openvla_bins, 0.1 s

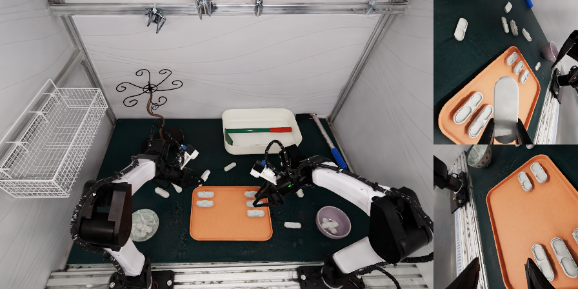R 142 192 791, -76 54 37, 27 -25 93, 51. L -65 134 849, 83 28 48, 50 3 -87, 23. Camera 865, 1 -65 -76

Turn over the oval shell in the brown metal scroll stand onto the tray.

128 126 125 124 125 137 142 134 133 120 125 133 122 49
